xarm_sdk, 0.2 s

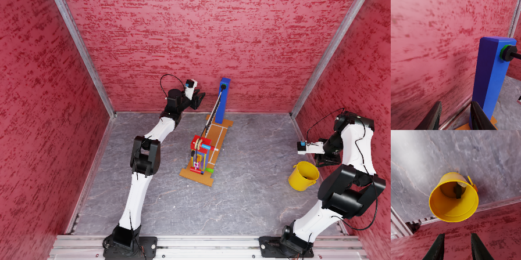R 285 -464 195, 3 -2 -100, 96 -26 3, 30. L 662 27 246, 70 -72 1, -72 -70 1, 35. Camera -127 61 893, 64 -1 -77, 0 -100 1
right.set_servo_cartesian([284.8, -464.1, 195.1, 178.2, 0.5, 74.8])
right.set_gripper_position(288)
left.set_servo_cartesian([661.9, 27.4, 246.0, 38.4, -89.5, 95.8])
left.set_gripper_position(337)

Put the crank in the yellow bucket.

right.set_servo_cartesian([280.4, -464.1, 197.1, 179.4, 0.3, 74.8])
right.set_gripper_position(295)
left.set_servo_cartesian([662.0, 27.4, 245.8, 41.6, -89.5, 92.7])
left.set_gripper_position(341)
